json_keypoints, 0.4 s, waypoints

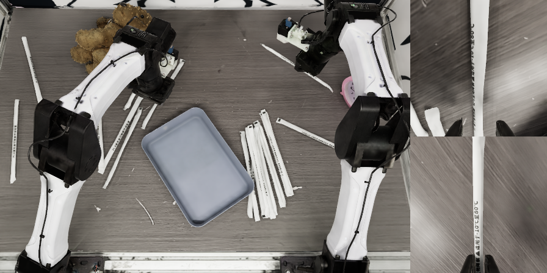R 515 -285 65, 14 22 -97, 80 -60 -2, 7. L 434 103 32, -2 0 -100, -45 -89 1, 27. Camera 52 -29 843, 32 0 -95, 0 -100 0
{"right": {"points": [498.0, -311.6, 181.0, 504.0, -277.2, 65.4, 525.4, -293.4, 64.8]}, "left": {"points": [436.3, 102.3, 152.4, 423.4, 81.7, 32.5, 444.8, 123.6, 32.2]}}

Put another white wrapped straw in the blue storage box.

{"right": {"points": [498.3, -311.7, 181.3, 504.8, -277.6, 65.7, 525.1, -293.0, 65.1]}, "left": {"points": [435.7, 102.5, 132.0, 423.8, 81.6, 12.1, 444.8, 123.2, 11.8]}}
